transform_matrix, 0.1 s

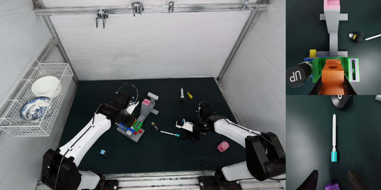R 254 -171 50, 16 53 -84, 96 -29 0, 51. L 293 138 175, 41 -28 -87, -58 -81 -1, 30. Camera -129 82 875, 64 -2 -77, -4 -100 -1
right matrix: 0.246 0.956 0.162 0.254 0.798 -0.295 0.525 -0.171 0.550 0.000 -0.835 0.050; gripper: 0.051
left matrix: 0.705 -0.581 0.407 0.293 -0.510 -0.814 -0.279 0.138 0.493 -0.011 -0.870 0.175; gripper: 0.030

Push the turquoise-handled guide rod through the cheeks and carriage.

right matrix: 0.250 0.955 0.158 0.257 0.800 -0.295 0.523 -0.164 0.546 -0.005 -0.838 0.039
left matrix: 0.707 -0.579 0.406 0.293 -0.509 -0.815 -0.276 0.138 0.491 -0.011 -0.871 0.175; gripper: 0.017
